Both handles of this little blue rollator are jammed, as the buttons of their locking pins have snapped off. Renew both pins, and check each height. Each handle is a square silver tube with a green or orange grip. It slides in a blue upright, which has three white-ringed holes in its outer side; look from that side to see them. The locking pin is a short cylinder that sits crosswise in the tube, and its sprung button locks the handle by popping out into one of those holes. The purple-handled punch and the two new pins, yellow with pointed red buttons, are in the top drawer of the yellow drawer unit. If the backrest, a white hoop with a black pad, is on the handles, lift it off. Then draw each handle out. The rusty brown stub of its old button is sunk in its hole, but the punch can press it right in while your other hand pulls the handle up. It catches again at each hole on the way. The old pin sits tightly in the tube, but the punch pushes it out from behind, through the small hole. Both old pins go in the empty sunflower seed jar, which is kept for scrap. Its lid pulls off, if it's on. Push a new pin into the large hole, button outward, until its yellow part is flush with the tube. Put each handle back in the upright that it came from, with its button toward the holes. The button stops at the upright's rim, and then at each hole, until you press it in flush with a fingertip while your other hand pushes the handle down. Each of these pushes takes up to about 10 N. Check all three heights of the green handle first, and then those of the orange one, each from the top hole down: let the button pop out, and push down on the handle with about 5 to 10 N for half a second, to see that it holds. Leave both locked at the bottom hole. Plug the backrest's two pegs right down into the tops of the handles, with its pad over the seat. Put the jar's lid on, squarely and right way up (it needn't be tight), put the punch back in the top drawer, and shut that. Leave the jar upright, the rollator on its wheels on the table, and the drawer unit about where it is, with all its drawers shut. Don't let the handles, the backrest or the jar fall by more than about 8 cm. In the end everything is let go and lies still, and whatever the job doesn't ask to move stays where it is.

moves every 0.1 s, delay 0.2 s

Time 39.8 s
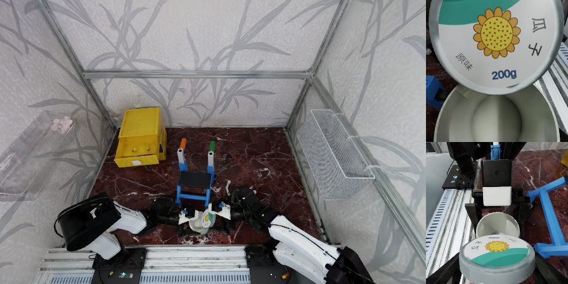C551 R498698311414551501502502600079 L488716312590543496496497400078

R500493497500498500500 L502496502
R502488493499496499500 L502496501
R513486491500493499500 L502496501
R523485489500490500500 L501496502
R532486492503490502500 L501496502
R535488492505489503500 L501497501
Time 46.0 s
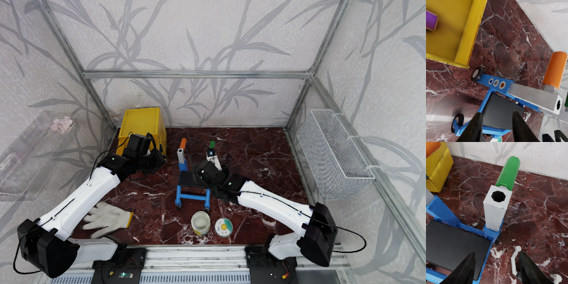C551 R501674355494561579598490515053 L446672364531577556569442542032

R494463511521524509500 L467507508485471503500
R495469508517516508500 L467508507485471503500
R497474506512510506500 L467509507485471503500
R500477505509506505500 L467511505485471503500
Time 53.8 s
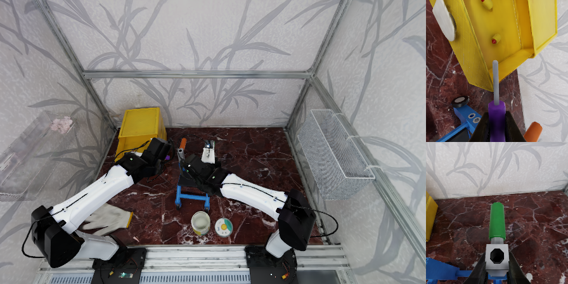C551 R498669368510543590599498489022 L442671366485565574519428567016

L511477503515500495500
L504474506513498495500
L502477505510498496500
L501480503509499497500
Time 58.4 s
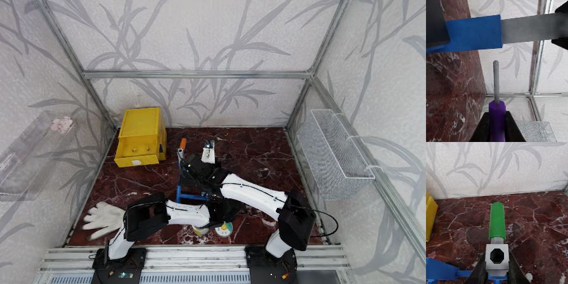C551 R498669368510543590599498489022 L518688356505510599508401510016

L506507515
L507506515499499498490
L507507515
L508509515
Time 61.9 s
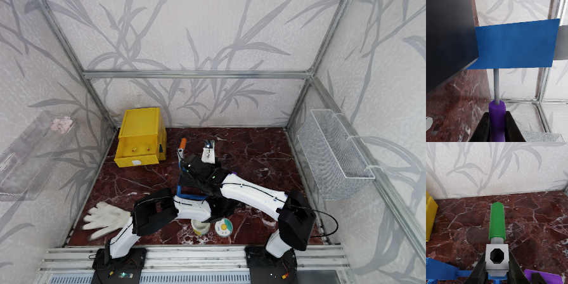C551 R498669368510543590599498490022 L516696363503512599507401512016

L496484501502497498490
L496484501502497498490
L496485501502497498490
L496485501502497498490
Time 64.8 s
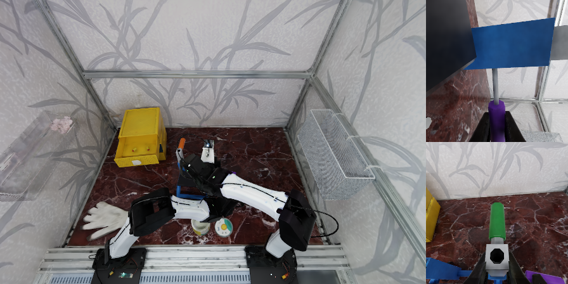C551 R497668368509543590600499491022 L515694363504512599507401512016

R501503500 L500496500
R501502500 L500496500
R501502500 L500496500
R501502500 L500496500
R501503500 L499495500
R501503500 L498494500
R501502500 L497492500
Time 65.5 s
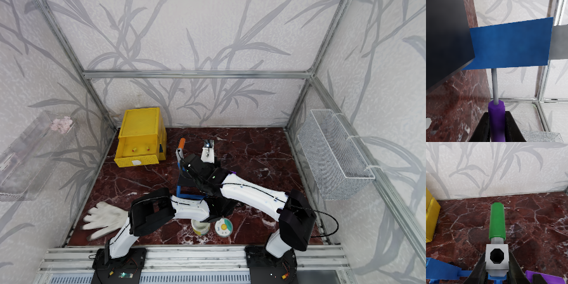C551 R497668368509542590600499491022 L515694363504512599508401512016

R501503500 L496491500
R501502500 L496492500
R501503500 L496492500
R501503500 L496492500
R501503500 L496492500
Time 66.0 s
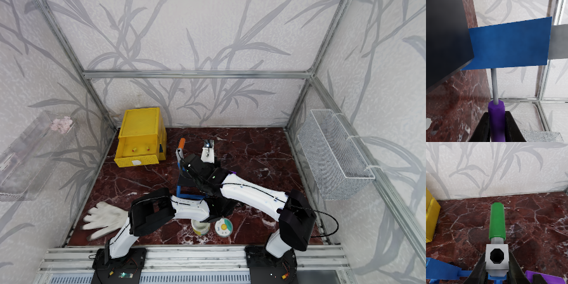C551 R497668368509542590600499491022 L515694363504512599508401512016

R501503500 L496492500
R501503500 L497492500
R501503500 L497493501
R501503500 L497494502
R501503500 L497494501
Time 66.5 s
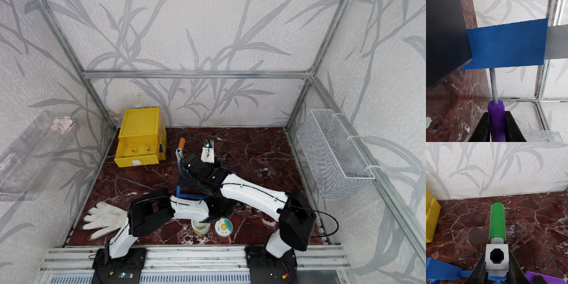C551 R497668368509542590600499491022 L515694363504512599508401512017

R501503500 L498494501
R502503500 L498494501
R502503500 L498495502
R502503500 L497495502
R501503500 L498495502
R502503500 L498495501
R502503500 L498495502
R502503500 L498495502
R502503500 L497493501
R502503500 L496491501
R502503500 L497491501
R502503500 L497492501
R502503500 L497493502
R502503500 L497493502
R502503500 L497493502
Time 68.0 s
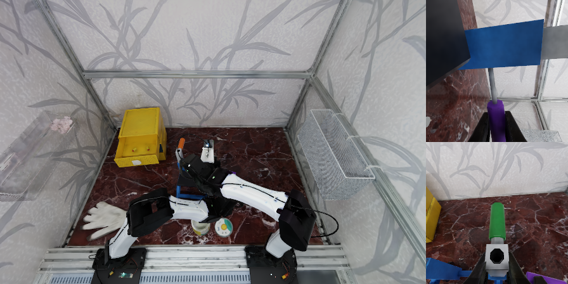C551 R497668368509542590600499491022 L515693363504512599508401512017

R502504500 L498493502
R502504500 L498493502
R502504500 L498493502
R502503500 L497493502
R502504500 L497493502
R502504500 L497493502
R502504500 L497493502
R502504500 L498493502
R502504500 L500493500
R502504500 L503492499
R502504500 L505491498
R502503500 L503491499
R502504500 L501490501
R502504500 L499491502
R502504500 L497491502
R502504500 L497492502
R502503500 L498491501
R502504500 L498492501
R502504500 L498492501
R502504500 L498492501
R502504500 L498492502
R502504500 L498492502
R502504500 L498492501
R502504500 L498492501
R502504500 L498492502501498498490
R502504500 L498492502
R502504500 L498492502
R502504500 L498492502501498498490
R502504500 L497493502501498498490
R502504500 L496493501501498498490
R502504500 L496493501501498498490
R502504500 L496493501
R502504500 L496493502501498498490
R502504500 L496493502501498498490
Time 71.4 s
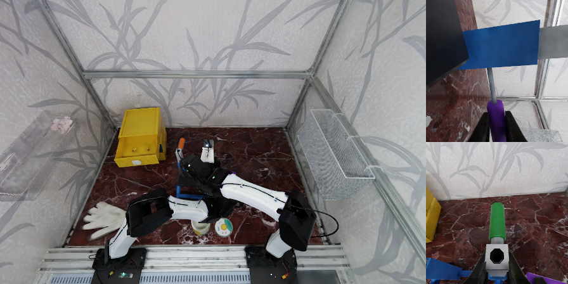C551 R497668368509542590600499491022 L514693362505513599509401512018

R502504500 L496493502501498498490
R502504500 L496493502501498498490
R502504500 L496493502501498498490
R502504500 L496493502501498498490
R502504500 L496493502501498498490
R502504500 L496493502501497498490
R502504500 L496493502501497498490
R502504500 L496493502501497498490
R502504500 L496494502501497498490
R502504500 L495493502501497498490
R502504500 L495493502501497498490
R502504500 L495493502501497498490
R502504500 L495493502501497498490
R502504500 L495493502501497498490
R502504500 L495493502501497498490
R502504500 L495493502501497498490
R502504500 L495493502501497498490
R502504500 L495493502501497498490
R502504500 L495493502501497498490
R502504500 L495493502501497498490
R502504500 L495493502501497498490
R502504500 L495493502501497498490
R502504500 L495493502501497498490
R502504500 L495494502501497498490
R502504500 L498499501501497498490
R502504500 L501504499501497497490
R502504500 L503506499501497498490
R502504500 L504508499501497498490
R502504500 L506509499501497498490
R502504500 L507510500501497498490
R502504500 L510508500501497498490
R502504500 L513507500501496499490
R502504500 L513507500501496499490
R502504500 L514506502501497498490
R501505500 L513507503501496499490
R499506501 L512507506501496499490
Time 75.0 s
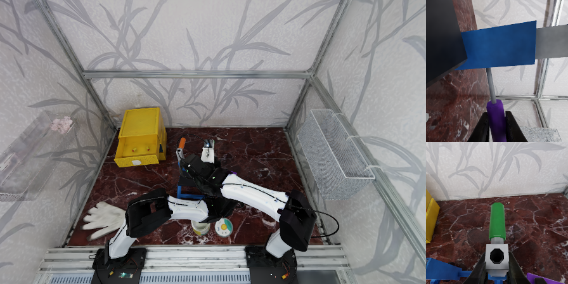C551 R498667368510541590599498490022 L516692362506513599508401512018

R499507501 L512506506501496499490
R498507501 L511506506501496498490
R497508500498500502500 L510507504501497498490
R497508500497500502500 L509507504501497498490
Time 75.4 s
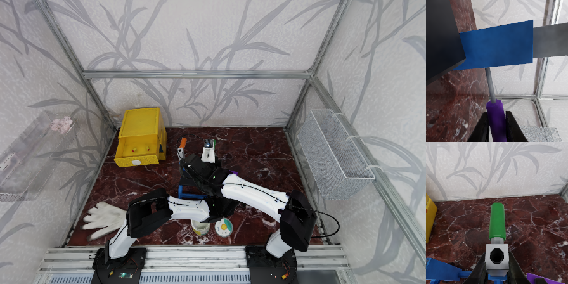C551 R499667368511541591599496489022 L517691362506513599509401512019

R497508500497499502500 L509508504501497498490
R497507501498499503500 L509508504501497498490
R496507501498499503500 L508508504501497498490
R496508501498499503500 L508508504501497498490
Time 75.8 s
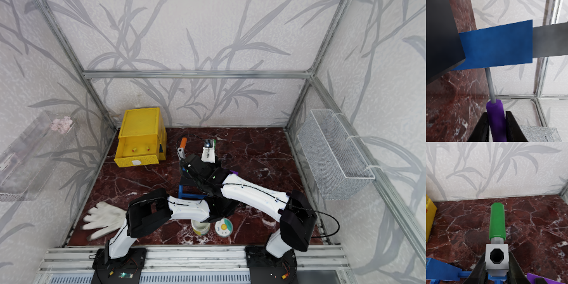C551 R499667368512541591599496489022 L517691362506513599509401512019

R497508500497499502500 L508508504501497498490
R497508500497499502500 L508508504501497498490
R497508501497499502500 L508508504501497498490
R496508501498499503500 L508508504501497498490
R496507501498499503500 L508508504501497498490
R496508501498499503500 L508508504501497498490
R496508500497499502500 L508508504501497498490
R496508500497499502500 L508508503501498498490
R496508500498499502500 L508508503
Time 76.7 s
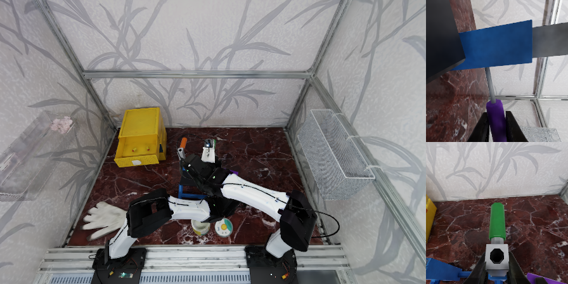C551 R499667368512541591599496489022 L517691362505512599508401512019

R496508501498499503500 L507509503
R496508501498499503500 L507509503
R498508500497499502490 L505513503498498499490
R499507500497499502490 L502517502495499500490
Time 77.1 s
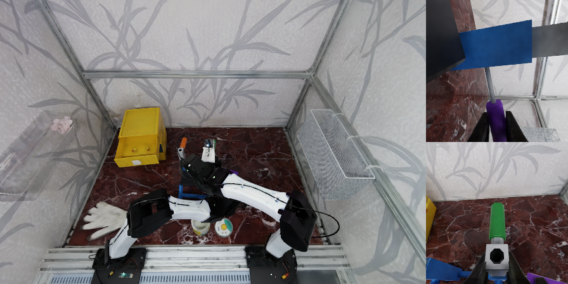C551 R499667368512541591599496489022 L517690362504512599508401512019

R500507500497499503490 L502521501493500501490
R500505500498499503490 L501525500491501503490
R500505500498499503490 L502528499490502505490
R499503500499499503490 L499544498487503509488
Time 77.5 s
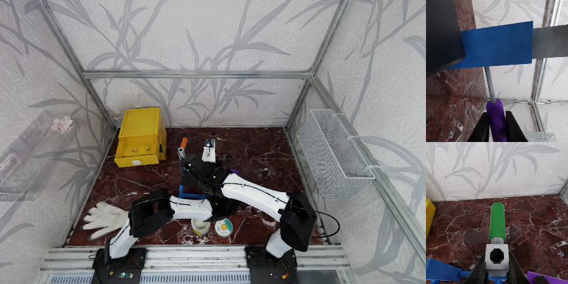C551 R500667368512542590599496488022 L518688363501512599503401512018

R494500500501497501490 L495587498483506519493
R493500501501497501490 L495596498482507521493
R493500501501497501490 L496595498483507520493
R493500501501497501490 L496595498483507519490
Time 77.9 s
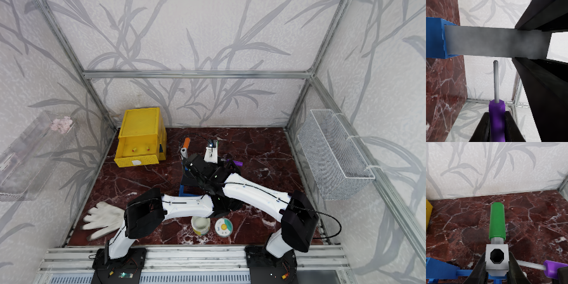C551 R501668368513544589599497487022 L520673363498507600491401507016

R493499501501497501490 L495595498483507519490
R493499501501497501490 L496594498483507519490
R493499501501497501490 L496594498483507518490
R493499501501497501490 L495594499483507518490
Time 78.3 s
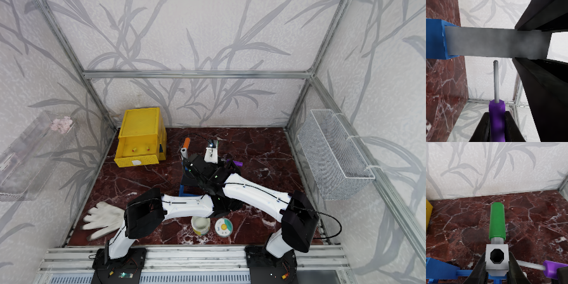C551 R502668368513543589599497487022 L520674363498507600492401507016

R493499501 L496594498483507518490
R494499501 L496593498483507518490
R494499501 L496593498483507518490
R494499501 L496593498483507518490
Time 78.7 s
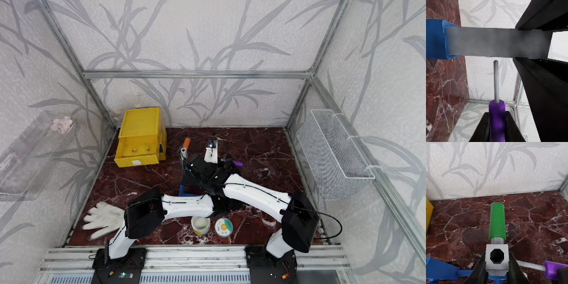C551 R501668368513543589599497487022 L520674363498507600493401507016

R494499501 L496592498484507518490
R500500500500500500490 L500500500500500500490
hold
L501504500
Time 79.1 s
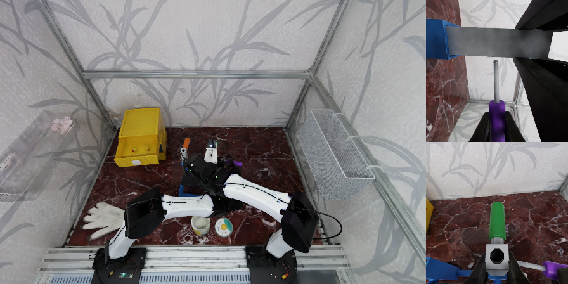C551 R501668368512543590599497488022 L520674363498507600493401507016

R501502499 L502507499
R503503500 L503508498498502502490
R503503500 L503509498498502503490
R503504500 L503509498498502503490
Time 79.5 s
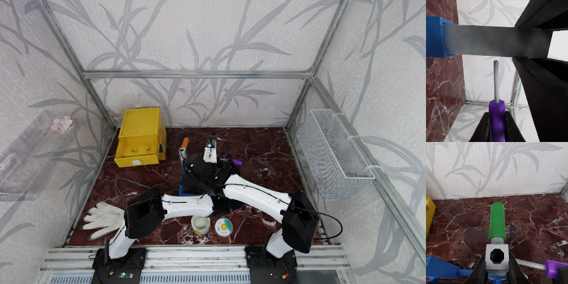C551 R500668368511542590599496490022 L519672363497506600490401506016

R503504500 L503509498498502503490
R503504500 L506513498498503503490
R503504500 L509517498498503503490
R503504500 L513525498497504506490
R503504500 L517533498496506508490
R503503500 L518543497495508511490
R502503499 L519551496494510513490
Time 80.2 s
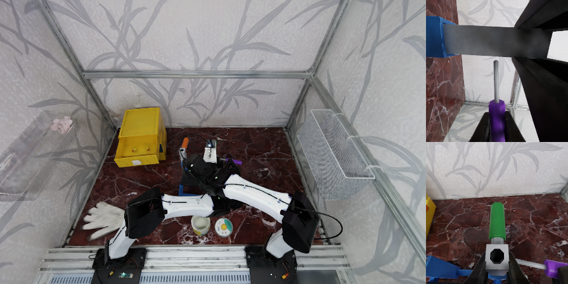C551 R500668368511542590599496490022 L519672364496506600490401505016

R502502499 L518552495494510514490
L517557495493511515490
L517561495493511516490
L516565494492512517490
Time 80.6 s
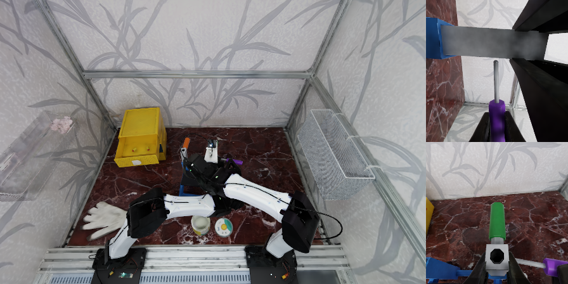C551 R501668368512543589599498488022 L520673364495505600490401504016

L516569494492512518490
L516569494491513518490
L516569494491512518490
L516569494491512518490
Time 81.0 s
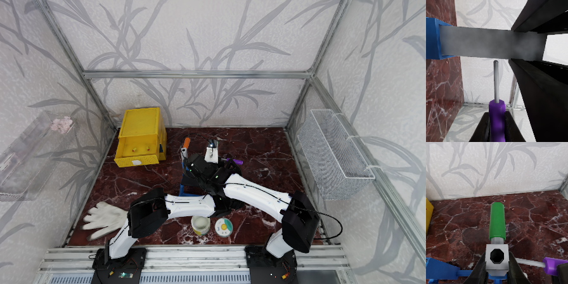C551 R502669368512543589599498487022 L520673364495504600490401503016

L516572494491512518490
L516572494491512518490
L515572494490512518490
L516572494490512518490
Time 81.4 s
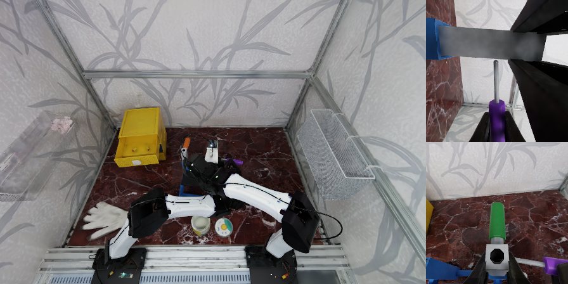C551 R502669368512543589599498487022 L520673364495503600490401503016

L516572494490513518490
L516572494490513518490
L516572494490513518490
L516570494490512517490
L515566496491511515490
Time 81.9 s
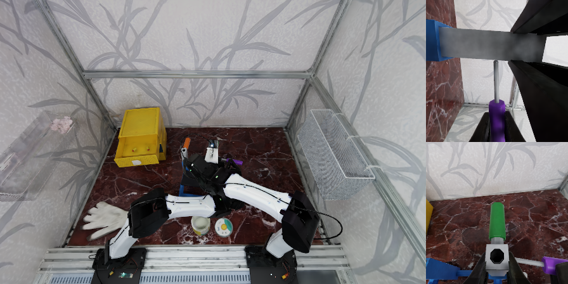C551 R502669368513543589599499487022 L520674364495504600492400503016

L513556497492510512490
L510539497494508508490
L509522498496507504490
L508516498497506502490
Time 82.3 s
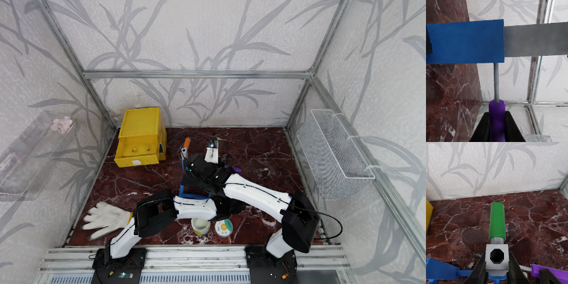C551 R502669368513543589599499487022 L520688363498509600504400509016

L508516498497506502490
L508515498497506502490
L509515498497506502490
L508515499497506502490
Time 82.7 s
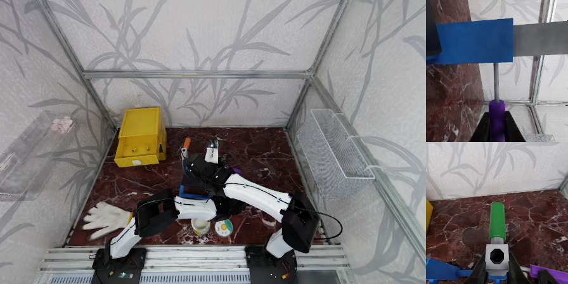C551 R502669368513543589599499487022 L520689363498509600504401509016

L507514499497505502490
L505510499498504502490
L503505499
L501502499
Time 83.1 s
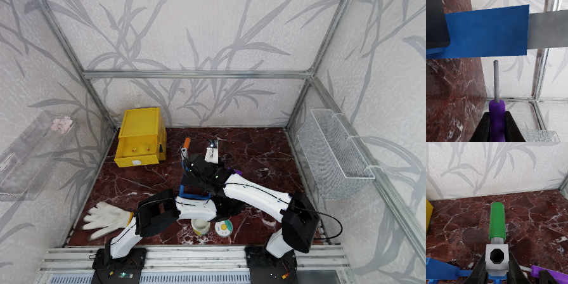C551 R502669368513543589599498487022 L522692363502511599506401511016

hold
hold
hold
R500501500 L496499498500495502490
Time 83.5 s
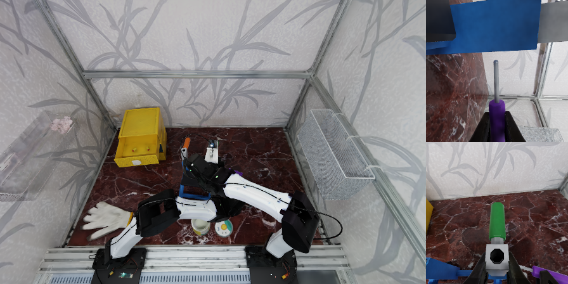C551 R502669368513543589599498487022 L523693363504512599506401512016

R501502500500501501490 L493498496500492503490
R501503500 L494497496500492502490
R502503500 L497491496501492499490
R502504500499502501490 L500488497501493498490
R503504500 L500487498502493497490
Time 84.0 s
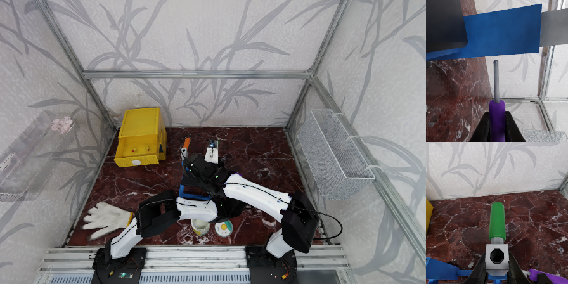C551 R502669368513543589599498487022 L521694362500513599510401513016

R503504500 L500488499502495497490
R502504500 L499490500502497498490
R502504500 L498492501502498498490
R502504500 L497492501502498498490
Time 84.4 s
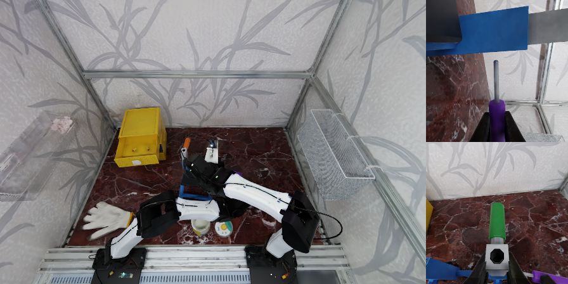C551 R502669368513543589599498487022 L522692361496513599508401513016

R502504500 L497492501502498498490
R502504500 L496493501
R502504500 L496493501
R502504500 L497492501
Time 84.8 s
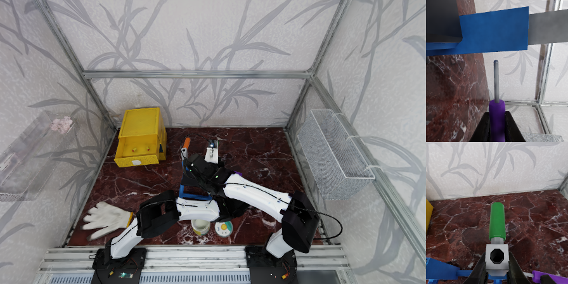C551 R502669368513543589599498487022 L522692361496513599507401513016

R502504500 L497491501
R502504500 L497491501
R502504500 L497491501
R502504500 L498492501
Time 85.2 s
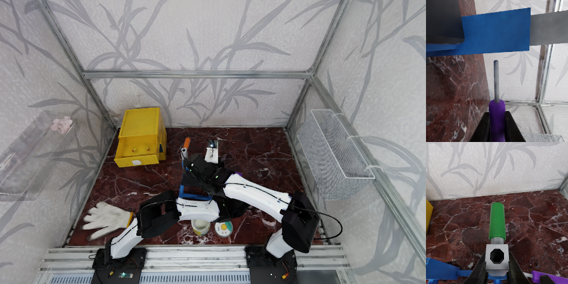C551 R502669368513543589599498487022 L522693361496513599507401513016

R502504500 L498493501
R502504500 L499494501
R502504500 L500495500
R502504500 L500495500
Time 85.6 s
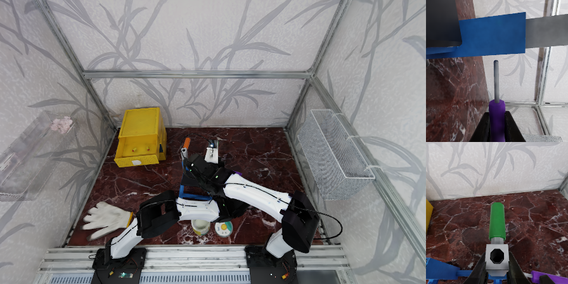C551 R502669368513543589599498487022 L521692361495512599507401512016

R502504500 L500495500
R502504500 L500496500
R502504500 L501496500
R502504500 L500496500
R502504500 L500496500
R502504500 L500496500
R502504500 L501498500
R502504500
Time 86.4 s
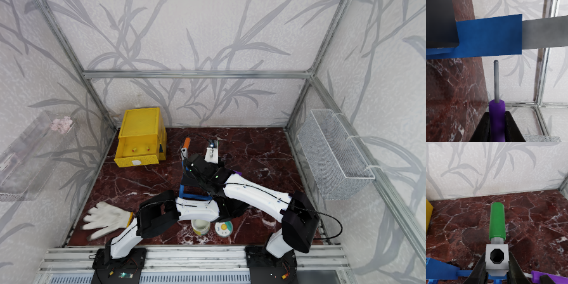C551 R502669368513543589599498487022 L521691361495511599506401512016

R502504500
R502504500
R502504500 L499501501
R502504500 L497500502
R502504500 L496500502
R502504500 L495500502
R502504500 L493501502
